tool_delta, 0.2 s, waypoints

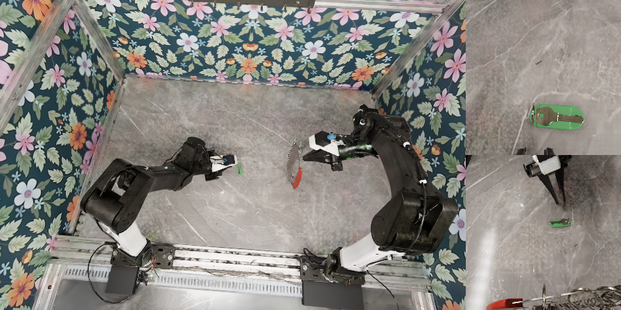R 233 678 293, -81 58 1, 2 1 100, 1. L -15 840 334, 76 58 29, 16 26 -95, 12. Camera 884, 0 91 41, 100 0 0

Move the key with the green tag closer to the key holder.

R500500500500500500499 L501498501500500500499
